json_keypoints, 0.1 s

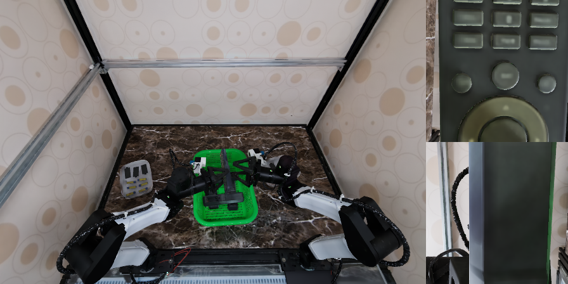R 272 -34 243, 22 98 -1, -1 -1 -100, 75. L 251 10 234, 38 -92 -6, 4 -5 100, 48. Camera -129 65 881, 65 -1 -76, -1 -100 1
{"right": {"points": [245.5, -151.2, 244.8, 272.4, -33.6, 290.6, 271.5, -34.7, 195.9]}, "left": {"points": [205.4, 120.6, 241.0, 252.9, 8.3, 267.4, 250.1, 11.8, 199.7]}}

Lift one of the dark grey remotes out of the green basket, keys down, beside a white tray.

{"right": {"points": [253.6, -134.8, 247.4, 282.7, -18.7, 295.4, 283.2, -18.3, 200.8]}, "left": {"points": [206.7, 120.8, 249.0, 248.1, 8.2, 260.6, 248.1, 8.2, 236.9]}}
